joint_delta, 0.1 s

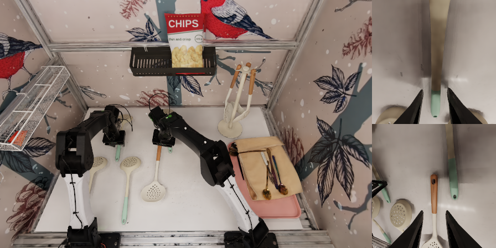R joints 42 141 132 -63 -3 44, 410 65 85, 20 26 -94, -3 -96 -27, 41. L joints 0 130 102 -58 0 -4, 448 301 22, 7 1 -100, 5 -100 -1, 41. Camera -113 -56 874, 64 0 -77, -1 -100 0

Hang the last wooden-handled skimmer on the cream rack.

R495567508551460491499 L500483535468502500501
